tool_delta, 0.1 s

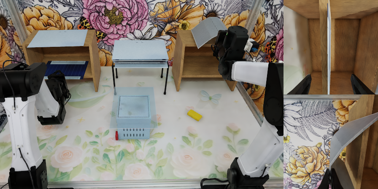R 334 338 753, 20 -3 98, 0 100 4, 2. L -366 553 730, -23 2 97, -1 -100 2, 71. Camera 664, 1 66 75, 100 -2 0

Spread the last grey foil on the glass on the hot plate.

R499470452496482499498 L500500500500500500499
